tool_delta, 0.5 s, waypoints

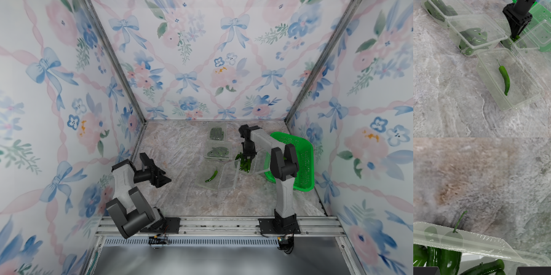R 267 856 487, 16 99 5, 98 -16 -7, 20. L -219 758 331, 80 41 44, 59 -39 -71, 74. Camera 886, 0 78 62, 100 1 0

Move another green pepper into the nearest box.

R502500475500500501493 L500500500500500500501
